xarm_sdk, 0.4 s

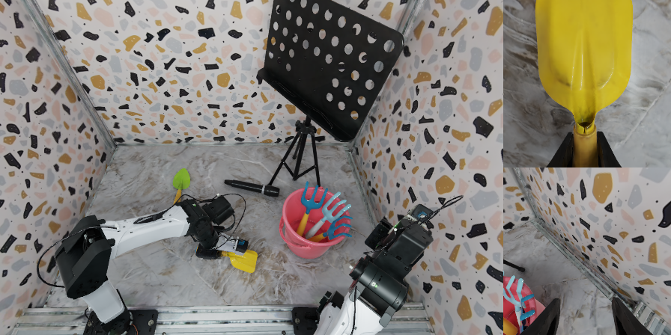R 142 -442 300, 63 -62 -48, -70 -71 0, 50. L 185 25 69, -6 -22 -97, -98 20 2, 20. Camera -134 -67 881, 64 -2 -76, -1 -100 1
right.set_servo_cartesian([141.5, -441.9, 300.0, -179.5, -61.6, -45.0])
right.set_gripper_position(468)
left.set_servo_cartesian([184.9, 24.6, 69.2, 179.0, -13.1, -101.5])
left.set_gripper_position(191)

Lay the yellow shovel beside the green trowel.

right.set_servo_cartesian([141.6, -442.0, 300.1, -179.5, -61.6, -44.9])
right.set_gripper_position(466)
left.set_servo_cartesian([229.1, 83.7, 86.9, 179.3, -12.8, -84.0])
left.set_gripper_position(0)
